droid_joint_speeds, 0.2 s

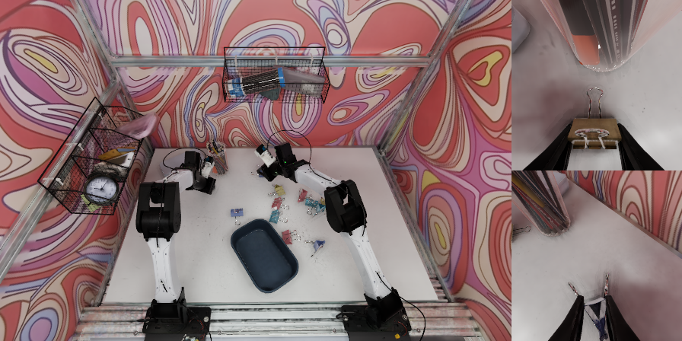R joints 26 148 120 -15 -19 -15, 570 33 48, 50 58 -64, 76 -65 -1, 25. L joints -1 125 85 -23 9 18, 507 271 16, 45 -17 -87, -34 -94 1, 49. Camera -124 63 884, 64 0 -77, -1 -100 0

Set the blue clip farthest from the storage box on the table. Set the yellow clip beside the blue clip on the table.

[-0.01, -0.12, 0.10, -0.27, -0.03, -0.06, 0.93, -0.01, -0.14, 0.13, -0.27, -0.01, -0.01, 0.64]
